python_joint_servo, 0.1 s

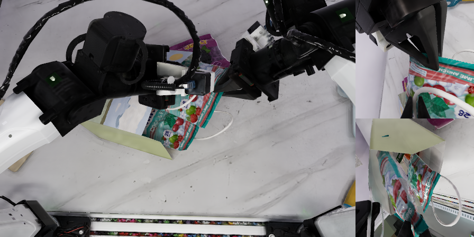R joints 24 91 95 -77 -35 45, 255 -75 258, -4 63 -77, -28 -75 -60, 10. L joints -43 80 75 -30 16 55, 273 -14 277, 38 -73 -56, -82 2 -57, 4. Camera -2 -4 788, 35 1 -94, 3 -100 0
right.servo_j([0.411, 1.594, 1.661, -1.346, -0.615, 0.787])
right.gripper.move(0.010)
left.servo_j([-0.743, 1.394, 1.301, -0.523, 0.279, 0.967])
left.gripper.move(0.004)

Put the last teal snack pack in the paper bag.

right.servo_j([0.427, 1.661, 1.630, -1.319, -0.679, 0.784])
right.gripper.move(0.006)
left.servo_j([-0.744, 1.390, 1.313, -0.528, 0.304, 0.948])
left.gripper.move(0.001)
